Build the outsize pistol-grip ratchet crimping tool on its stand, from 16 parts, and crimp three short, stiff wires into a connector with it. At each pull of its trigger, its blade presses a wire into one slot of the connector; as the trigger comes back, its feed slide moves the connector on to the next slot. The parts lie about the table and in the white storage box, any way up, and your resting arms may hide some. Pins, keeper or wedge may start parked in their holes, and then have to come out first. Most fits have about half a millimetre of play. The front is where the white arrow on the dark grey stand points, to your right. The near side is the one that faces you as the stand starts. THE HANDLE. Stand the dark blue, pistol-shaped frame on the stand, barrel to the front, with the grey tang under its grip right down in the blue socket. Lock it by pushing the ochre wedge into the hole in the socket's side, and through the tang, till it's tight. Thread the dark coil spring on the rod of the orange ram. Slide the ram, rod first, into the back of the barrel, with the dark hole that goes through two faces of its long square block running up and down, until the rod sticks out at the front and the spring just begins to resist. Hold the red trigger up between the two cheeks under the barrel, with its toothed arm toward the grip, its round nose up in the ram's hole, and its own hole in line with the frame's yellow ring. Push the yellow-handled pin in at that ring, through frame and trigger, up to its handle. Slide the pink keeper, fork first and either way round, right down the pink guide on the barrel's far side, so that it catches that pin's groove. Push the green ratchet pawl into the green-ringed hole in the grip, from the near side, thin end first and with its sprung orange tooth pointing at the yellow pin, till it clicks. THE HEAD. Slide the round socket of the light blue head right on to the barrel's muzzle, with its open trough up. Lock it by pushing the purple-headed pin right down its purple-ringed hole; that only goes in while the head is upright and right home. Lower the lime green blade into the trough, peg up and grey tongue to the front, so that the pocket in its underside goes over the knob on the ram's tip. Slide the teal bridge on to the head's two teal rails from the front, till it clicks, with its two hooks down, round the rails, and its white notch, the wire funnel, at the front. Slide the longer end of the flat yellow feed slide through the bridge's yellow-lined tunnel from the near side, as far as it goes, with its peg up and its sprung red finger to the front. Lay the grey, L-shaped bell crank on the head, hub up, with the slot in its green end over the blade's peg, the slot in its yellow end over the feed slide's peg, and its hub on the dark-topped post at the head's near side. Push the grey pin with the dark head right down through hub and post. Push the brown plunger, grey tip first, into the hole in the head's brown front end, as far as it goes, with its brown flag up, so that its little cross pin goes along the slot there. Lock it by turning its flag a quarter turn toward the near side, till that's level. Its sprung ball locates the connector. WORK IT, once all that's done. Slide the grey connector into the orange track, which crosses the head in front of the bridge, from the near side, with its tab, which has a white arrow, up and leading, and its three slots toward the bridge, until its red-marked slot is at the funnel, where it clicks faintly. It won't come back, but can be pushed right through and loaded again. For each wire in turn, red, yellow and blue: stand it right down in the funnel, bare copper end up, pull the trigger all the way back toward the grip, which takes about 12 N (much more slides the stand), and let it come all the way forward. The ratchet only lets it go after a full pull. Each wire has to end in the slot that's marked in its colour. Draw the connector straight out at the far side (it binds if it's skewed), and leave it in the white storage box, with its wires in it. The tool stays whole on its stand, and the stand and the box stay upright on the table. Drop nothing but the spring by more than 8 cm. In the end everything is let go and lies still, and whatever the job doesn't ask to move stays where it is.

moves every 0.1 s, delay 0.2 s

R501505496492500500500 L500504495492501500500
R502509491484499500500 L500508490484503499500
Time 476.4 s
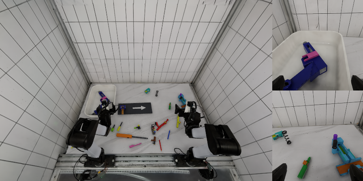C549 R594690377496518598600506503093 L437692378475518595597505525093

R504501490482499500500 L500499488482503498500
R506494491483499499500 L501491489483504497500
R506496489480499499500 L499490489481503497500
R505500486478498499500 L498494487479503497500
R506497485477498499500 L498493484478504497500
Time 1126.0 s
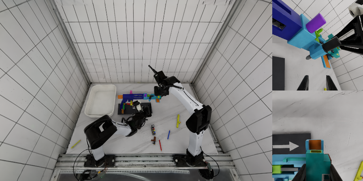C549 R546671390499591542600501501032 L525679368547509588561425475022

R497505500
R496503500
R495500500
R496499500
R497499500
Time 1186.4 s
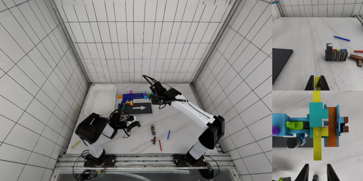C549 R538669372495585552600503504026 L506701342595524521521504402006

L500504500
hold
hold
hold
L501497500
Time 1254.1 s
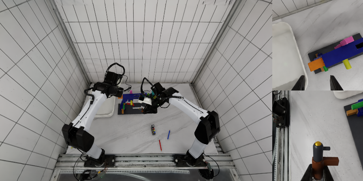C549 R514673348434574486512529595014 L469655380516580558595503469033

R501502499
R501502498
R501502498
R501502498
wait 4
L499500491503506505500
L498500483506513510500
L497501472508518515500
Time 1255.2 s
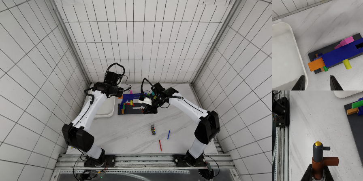C549 R514673348435574485512530595014 L469655380516580558594505467033

L497498465510521517500
L499497465511522518500
L502499467511523519500
L503503469511523520500
L503505470510523520500
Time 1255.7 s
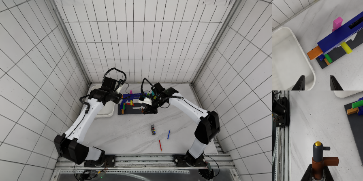C549 R514673348435574485512530595014 L468655368518576562581525446033

L503504472511522520500
L503503473511521519500
L504503475511520519500
L504504476511519519500
L506505478511518519500
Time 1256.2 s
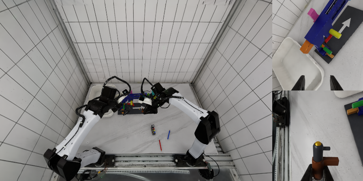C549 R514673348435574485512530595014 L471655358520573566558545433033

L506506479511518519500
L506505481511518519500
L506505482512517519500
L508505483512517519500
L509505484512517519500
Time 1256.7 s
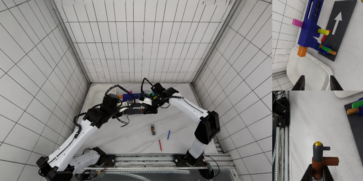C549 R514673348435574485512530595014 L475656349523567570526565429033

L510505486513516519500
L511505488513516518500
L512505489513516518500
L513504491514516518500
L515504492515516518500
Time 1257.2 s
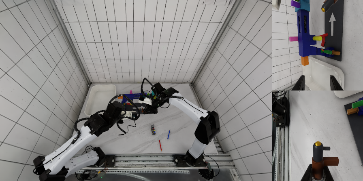C549 R514673348435574485513530595014 L482657344527562573494577437033

L516504492515516518500
L517503494515515517500
L518502496516515517500
L521503498516515517500
L523505499516515518500
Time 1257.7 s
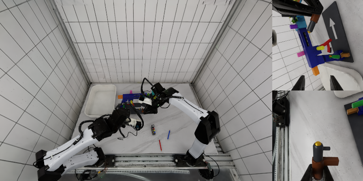C549 R514673348435574485513530595014 L491657340533556576466582455033

L525506501516515518500
L524506502515514516500
L518505502512510512500
L514506505509507509500
L510508506506504507500
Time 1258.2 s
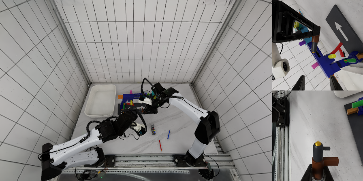C549 R514673348435574485513530595014 L500659341537550578444580476033

L508510506504503506500
L507512505503502505500
L505511504502501504500
L504512504502501503500
L503512505502501503500
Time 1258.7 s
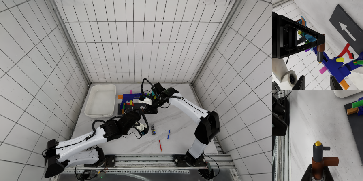C549 R514673348435574485513530595014 L504660343538548579440578482033

L502512505501501503500
L501510503
L500509500
L499507499
L499507499
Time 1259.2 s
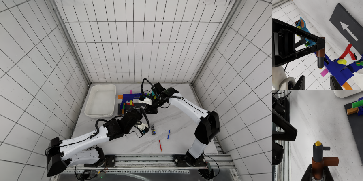C549 R514673348435574485513530595014 L505661345538548579438576483033

L499507498
L498508498
L498508498
L499505498
L499501499
hold
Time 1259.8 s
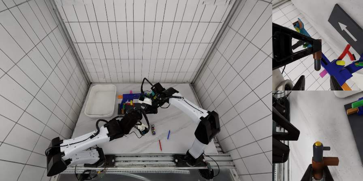C549 R514673348435574485513530595014 L505663345537549579437575483033

hold
L505501505501500499500
L508502510502501499500
L511503514
L509505513501501499500
L507505510
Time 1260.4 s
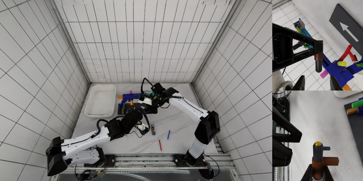C549 R514673348435574485513530595014 L506664347538547580437576484033

L505504508
L505506508499500500500
L504509509
L504509509
L503506508499500501500
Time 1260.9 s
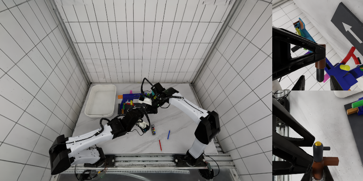C549 R514673348435574485513530595014 L508666350538547580437576484033

L503504505
L503503503
L502502503
L502501503
L502501502
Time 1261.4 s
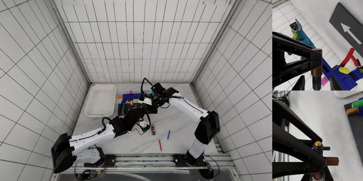C549 R514673348435574485513530595014 L508667351537548579437576484033

L501502502
L501500502
L501499502
L501498501
L501497500
L501497500
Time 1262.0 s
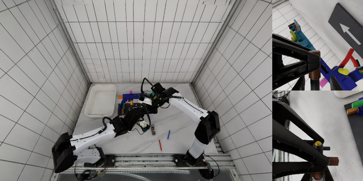C549 R514673348435574485513530595014 L509668352537549579436575483033

L501497500
L501497500
L501496500501500499467
L501497500501500499467
L500498500500500500488
L499499500500500500490
L499499500500499500490
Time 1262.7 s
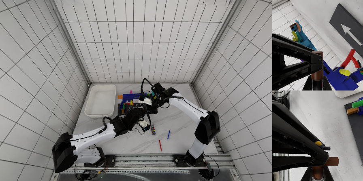C549 R514673348435575485513530595014 L509668352538548579437576484011

L499499500500499500490
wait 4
R500500501500500500516
R500500501500500500516
R500500501500500499514
hold
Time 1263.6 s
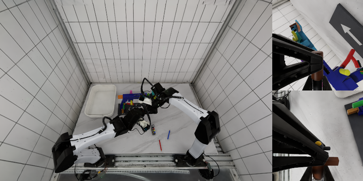C549 R514673348435574485513530595029 L509667352538548579437576484011

L500502499
L500502499
R507493500499499500500 L499502500
R515487498498498499500 L499502500
R520481502499499500500 L500502500
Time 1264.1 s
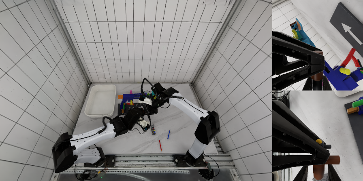C549 R515672348435575485513530595029 L509667352537548579437576483011

R520478505500500501500 L500502499
R513485502 L500502499
R506492498 L500502499
R501498494498498501500 L500502499
R500499495498498501500 L500502500
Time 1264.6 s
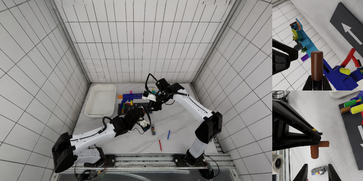C549 R521666351436576487515528595029 L509667352537548579437576483011

R499499496 L500502500
R499498497 L500502500
R498498499 L500502499
hold
hold
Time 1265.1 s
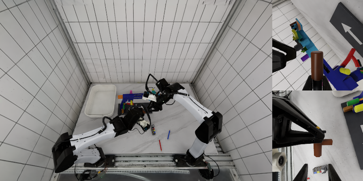C549 R521666349436575485513529595029 L509667352537548579437576483011

hold
hold
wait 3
R500502500
R500502500
R500502500
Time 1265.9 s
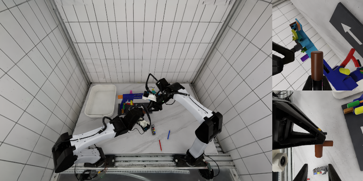C549 R521665349435575485512529595029 L509667352537548579437576483011

R501502500
R514500506502506499500 L498501495495499499490
R528497511504511498500 L495501489489497497490
R538494515506515497500 L494500486486495496490
R543488515509517497500 L498492488484495493490
R543485514510517497500 L502487492484495490490
R541488513509516497500 L503488495484495490490
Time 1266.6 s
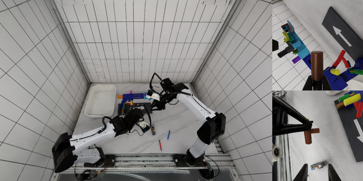C549 R530665354435576494524527593029 L507670349534557575439574471011

R542490514508516497500 L504492496483495491490
R543492514508517497500 L502496497481494492490
R540492512507515497500 L502497498482495493490
R526493507506511498500 L503495497480494491490
R513495503505506498500 L504494496478494490490
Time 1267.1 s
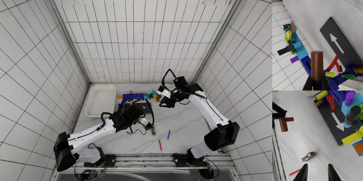C549 R547660360437576515544519588029 L508666348536567565451573452011

R505499501503503498500 L505492495476493489490
R504500500503502498500 L504492494475493488490
R504499500503502498500 L504493493475493488490
R504500500503502498500 L504495492474493488490
R503498500502502499500 L505494492474493488490
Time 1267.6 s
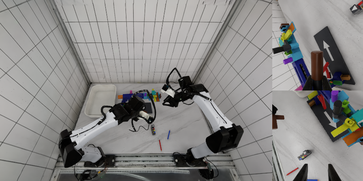C549 R549660360438576517546518587029 L509663348540576551465564432011

R502498500 L506493492474493488490
L506492492473493488490
L506491492473493488490
L506491492473493488490
L506491491473493488490
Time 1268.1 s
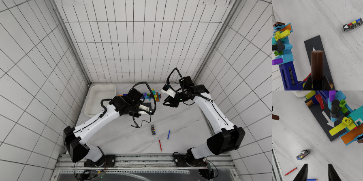C549 R549659360439577520548515586029 L511661348546582533482545413011

L506491490473493488490
L506490491474494487490
L506490491474494487490
L506488492474494487490
L508487492474494487490
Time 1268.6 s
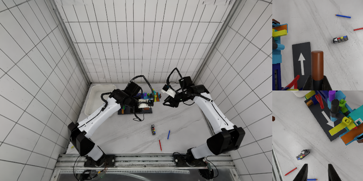C549 R549659360439577520548515586029 L512658347556582513499517401011

L508487492474494486490
L507487492473494486490
L507486493473494486490
L508484494474494486490
L508484494474494485490
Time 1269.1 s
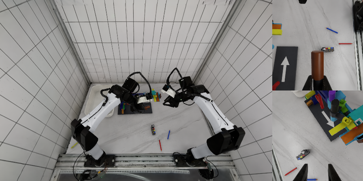C549 R549659360439577520548515586029 L514656347565576499510490401011

L507484493474494485490
L507483495474493485490
L507484496474494485490
L508486497474494485490
L508488498473494485490
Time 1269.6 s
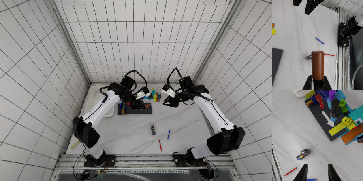C549 R549659360439577520548515586029 L515652346576563487517461410011

L508489499473494485490
L508487500474494485490
L507485501475494485490
L507482502476494484490
L506479502477493484490
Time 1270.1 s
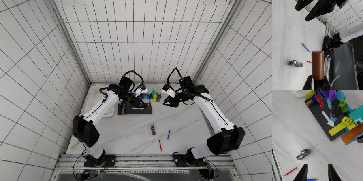C549 R549659360439577520548515586029 L517652346586546479520430432011

L503479499480494484490
L500477495484495485490
L499476496491497488490
L500477498497500490490
L500479500501501492490
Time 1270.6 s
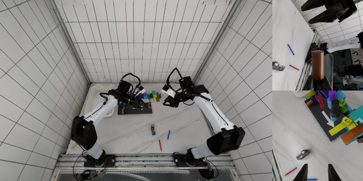C549 R549659360439577520548515586029 L518652346592531478519413454011

L498484499502502494490
L497487498502502495490
L497488497502502495490
L497489497502502496490
L498492497502501497490
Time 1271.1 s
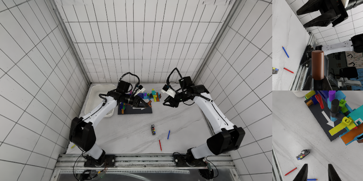C549 R549659360439577520548515586029 L519649346594527478515412455011

L499496498
hold
L500502501
L500503501
L500503501
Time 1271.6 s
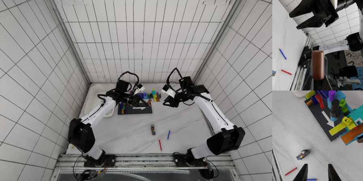C549 R549659360439577520548516586029 L518646345594524478511413453011

L500503501
hold
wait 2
R497497502508496500500
R495494504516493501500
R493491505523490502500
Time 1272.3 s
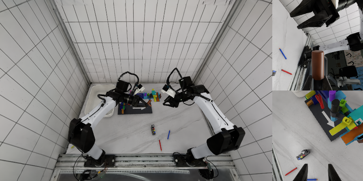C549 R549660360439576520547515587029 L518647345594524478511412453011

R492485506528488503500
R490483507531486503500
R489483508532485503500
R489484508532485503500
R489484507532486503500
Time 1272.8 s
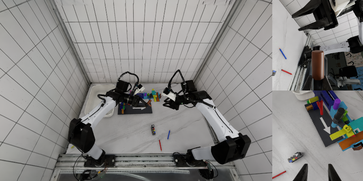C549 R548658359433567532535491593029 L518647345594524478511412453011

R490483507533486503500
R490481506533486503500
R490480507534486503500
R490480506533486503500
R491481505533486503500
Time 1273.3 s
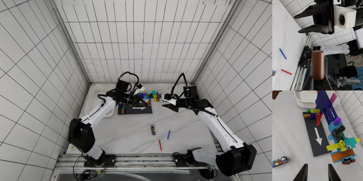C549 R545657358425553540520461590029 L518647345594524478511412453011

R491480505533487503500
R492480504533487503500
R492479504533487503500
R493479504533488503500
R494479503532488503500
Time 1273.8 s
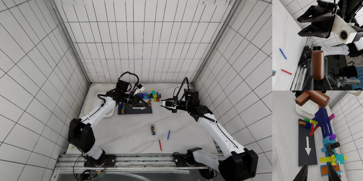C549 R542654357416537540508435575029 L518647346594524478512412453011

R494480502532488503500
R495479502533488503500
R495480501533489503500
R495481501533489503500
R495481500532489503500
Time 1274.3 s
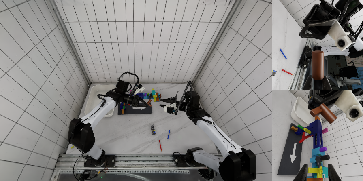C549 R540652356410522536501416554029 L518647346594525478512412453011

R496482501532489503500
R496485501531489503505
R496487501530489502505
R496488500530490502500
R497487500531490503500
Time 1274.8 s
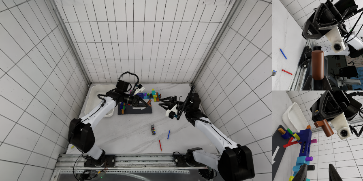C549 R538649354404508526499403525034 L518647346594525478512412453011

R497489500530490503500
R497489501530491503500
R497488500530491503500
R497488498531491503500
R497489498531491504500
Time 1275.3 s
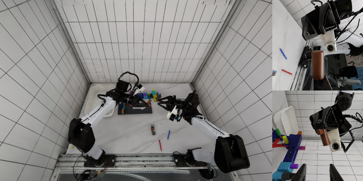C549 R536646353401498512501400493034 L518647346594525478512412453011

R497489498531491504500
R496490501526492504500
R496490503522493504500
R494486503518496504500
R493486502513498503500
